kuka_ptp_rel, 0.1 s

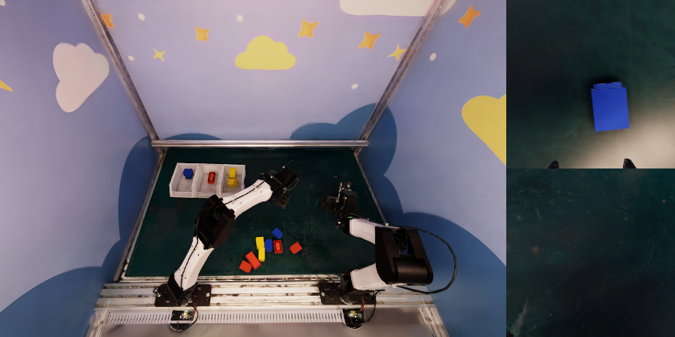R joints -2 86 29 20 10 8, 369 -350 63, 76 -20 -62, -27 -96 -1, 97. L joints -47 130 111 -49 -6 -14, 368 -72 81, 33 -19 -93, -53 -85 -2, 39. Camera -113 48 908, 63 -1 -78, -1 -100 0

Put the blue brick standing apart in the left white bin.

L: PTP_REL {A1 0.04, A2 -0.06, A3 -0.08, A4 -0.04, A5 0.01, A6 -0.04}
L: GRIP(38.8)
